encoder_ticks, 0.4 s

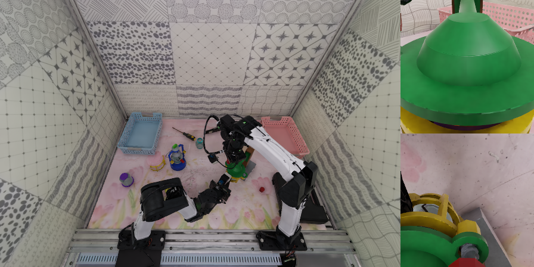R joints 37 110 113 -89 1 -74, 296 -85 202, 6 3 -100, 93 36 7, 21. L joints -69 113 35 73 -27 0, 238 -86 113, 75 -65 -9, -66 -75 -2, 4. Camera -112 59 886, 63 0 -77, 1 -100 1
2474,3295,3339,1032,2060,1202,21,1265,3338,2441,2884,1737,2049,4

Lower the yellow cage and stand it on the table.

2424,3119,3231,1065,2058,1376,0,1266,3478,2449,3037,1738,2049,0
